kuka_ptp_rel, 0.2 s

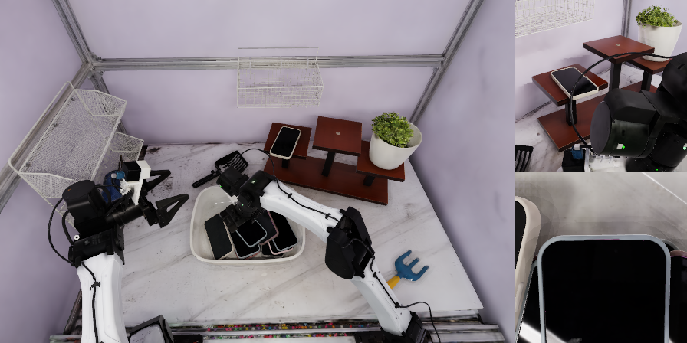R joints 51 137 128 -63 6 13, 352 100 89, 26 17 -95, 60 -80 2, 88. L joints 23 58 51 -8 75 12, 287 250 340, 60 -80 -7, -80 -60 3, 88. Camera -116 57 878, 64 -1 -77, -2 -100 0

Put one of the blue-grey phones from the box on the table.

R: PTP_REL {A1 0.00, A2 -0.06, A3 -0.13, A4 0.02, A5 0.01, A6 0.02}
R: GRIP(89.0)
L: GRIP(89.0)
